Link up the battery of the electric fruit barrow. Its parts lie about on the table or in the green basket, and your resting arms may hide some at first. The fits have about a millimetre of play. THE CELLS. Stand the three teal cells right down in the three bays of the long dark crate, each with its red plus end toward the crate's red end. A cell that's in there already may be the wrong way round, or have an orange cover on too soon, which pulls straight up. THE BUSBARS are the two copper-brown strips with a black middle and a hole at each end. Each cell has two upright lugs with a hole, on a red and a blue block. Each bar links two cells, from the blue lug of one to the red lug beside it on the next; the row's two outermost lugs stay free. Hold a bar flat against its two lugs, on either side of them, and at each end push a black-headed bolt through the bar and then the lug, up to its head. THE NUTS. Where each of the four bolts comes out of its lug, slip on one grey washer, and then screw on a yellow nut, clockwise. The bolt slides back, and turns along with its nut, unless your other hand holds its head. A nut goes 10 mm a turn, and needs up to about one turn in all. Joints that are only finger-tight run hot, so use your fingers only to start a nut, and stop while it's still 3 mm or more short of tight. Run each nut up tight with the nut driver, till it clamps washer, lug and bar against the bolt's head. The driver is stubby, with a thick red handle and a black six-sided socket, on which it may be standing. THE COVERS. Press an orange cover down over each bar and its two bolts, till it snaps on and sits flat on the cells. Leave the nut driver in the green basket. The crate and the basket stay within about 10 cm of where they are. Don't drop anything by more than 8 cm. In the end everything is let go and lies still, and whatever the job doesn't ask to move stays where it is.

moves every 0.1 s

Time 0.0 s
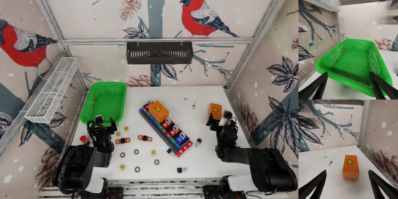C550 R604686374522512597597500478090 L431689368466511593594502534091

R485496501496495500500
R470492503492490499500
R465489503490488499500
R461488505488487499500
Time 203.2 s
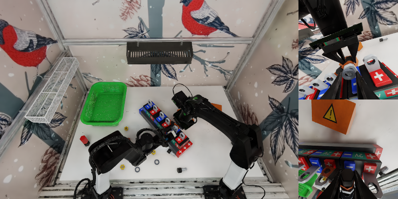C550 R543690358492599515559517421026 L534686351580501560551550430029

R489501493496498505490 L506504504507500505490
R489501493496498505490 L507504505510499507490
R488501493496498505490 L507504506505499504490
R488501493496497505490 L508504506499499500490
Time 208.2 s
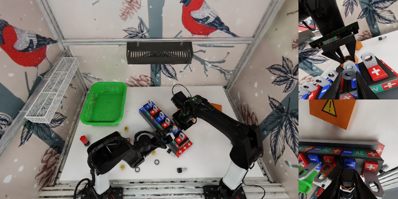C550 R541690356488599513560517422026 L532686349580501560550553431029

R497501498 L492506494
R497501499 L494504496
R497501498 L496504497
R497501498 L496504497
R497501498 L496504497
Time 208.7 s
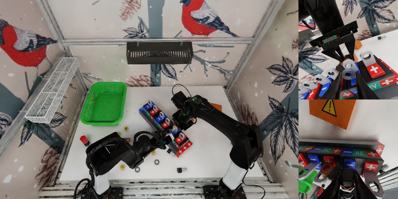C550 R541690356488599513560517422026 L531687348580502560550553431029

R497501498 L496504497
R497501498 L497503498
R497501498 L498501499
R497501498
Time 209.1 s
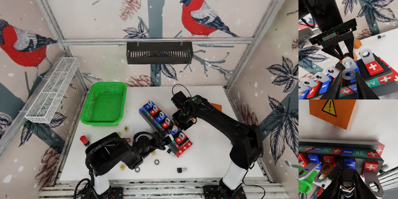C550 R541690356488599513560517422026 L530688347580503560550553431029

R497501499
R497501498
R497501498
R497501498
R497501498 L503500501
R497501499 L505500503501500500490
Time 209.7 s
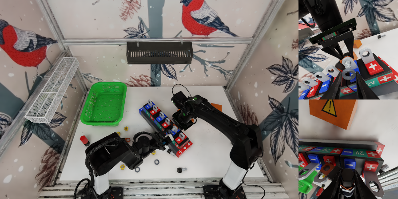C550 R541690356488599512560517422026 L530688347580504560550553431029

R497501499 L505500503
R497501498 L504500503
R497501498 L504500503
R497501498 L504500503
R497501498 L504500503
R497501498 L504500504
R497501498 L503501503
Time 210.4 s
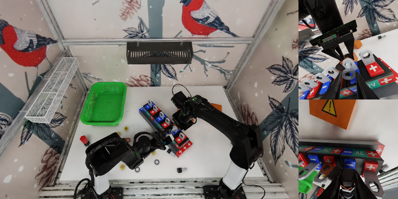C550 R541690356488599512560517422026 L531687348580503560550553432029

R497501498 L502502502
R497501499 L501503501
R497501498
R497501498
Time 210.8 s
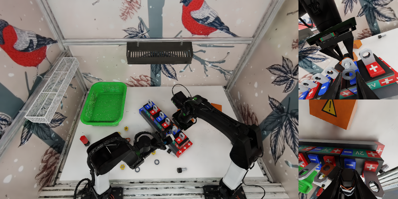C550 R541690356488599512560517422026 L531688348580503560550553432029

R497501498
R497501499
R497501498
R497501498 L501499501
R497501499 L502499502
R497501499 L503499503
R497501498 L504499503
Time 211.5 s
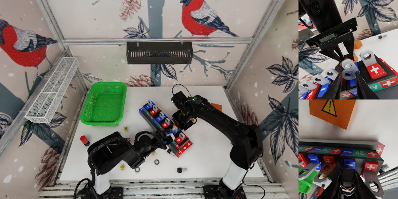C550 R541690356488599512560517422026 L532687349580503560550554432029

R497501498 L504500503
R497501499 L504502503
R497501498 L504504503503500504490
R497501498 L504503503506500506490
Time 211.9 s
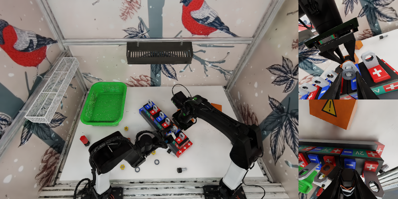C550 R541690356488599512560517422026 L533687350580502561550555433029

R497501498 L505502503499500500490
R497501498 L505502502490500494490
R497501498 L505502503496500498490
R497501499 L505502503504500505490
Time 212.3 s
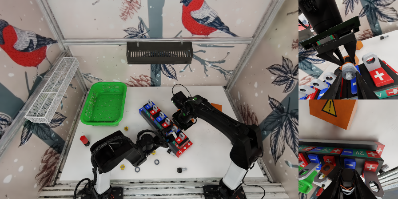C550 R541690356488599512560517422026 L535687351580502561550554433029

R497501499 L505502503503500504490
R497501499 L505502502498500500490
R497501499 L505502502496500498490
R497501498 L505502502495500498490
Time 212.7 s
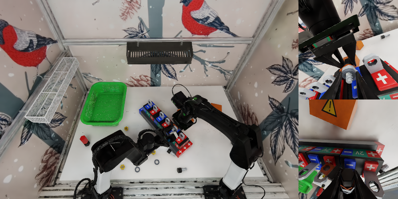C550 R541690356488599513560517422026 L536687352579502561550556434029

R497501498 L504502502496500499490
R497501498 L504502502496500499490
R497501498 L504502502497500500490
R497501498 L504502502497500500490
R497501498 L504502502497500500490
R497501498 L500500500500500500490
R497501498
R497501498
R497501499
R497501498 L500500500500500500514
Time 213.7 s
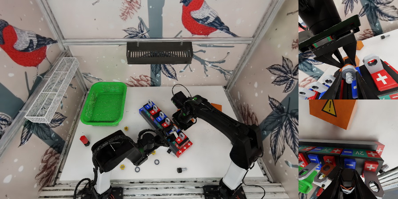C550 R541690356488599513560517422026 L536687352579502561550555433029

R497501498 L500500500500500500514
R497502498 L500500500500500500513
R497501499
R497501499
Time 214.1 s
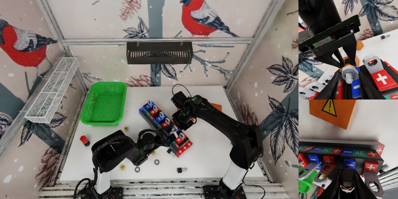C550 R541690356488599512560517422026 L536687352579501561550555433042

R497501498
R497501499
R497501499
R497501498
R497501498
R497501499 L488501492499500500500
R497501499 L476502484497500500500
R497501498 L471505481489499501500
R497501498 L473500483483499501500
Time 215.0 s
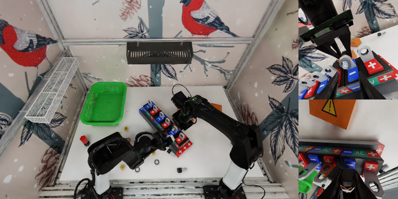C550 R541690356488599512560517422026 L530689347579506561549553431042

R497501499 L482499489478498500500
R497501499 L485512491472497503500
R497501499 L485528492468496507500
R497501498 L485533491466495509500
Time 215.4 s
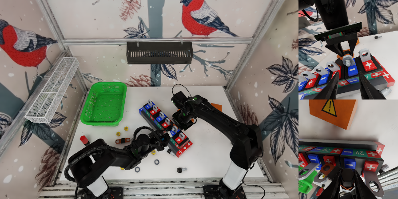C550 R541690356488599512560517422026 L527687345578518560550538423042

R497501498 L486529492466494508500
R497501499 L487524492467492507500
R497501498 L486523492468491507500
R497501499 L484524490468490508500
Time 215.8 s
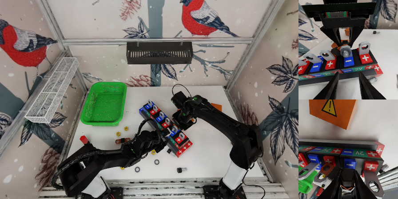C550 R541690356488599512560517422026 L525692343573538557554519418042

R497501499 L483523490468489508500
R497501499 L482521489469488508500
R497501498 L482520489470487509500
R497501499 L481519488471487509500
